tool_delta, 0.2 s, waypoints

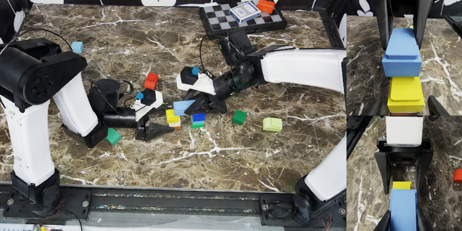R 39 597 389, -77 63 -9, -11 0 99, 31. L -16 653 381, 96 27 11, 11 0 -99, 59. Camera 689, 0 86 52, 100 0 0

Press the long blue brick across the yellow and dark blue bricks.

R500500500500500500469 L500500500500500500501
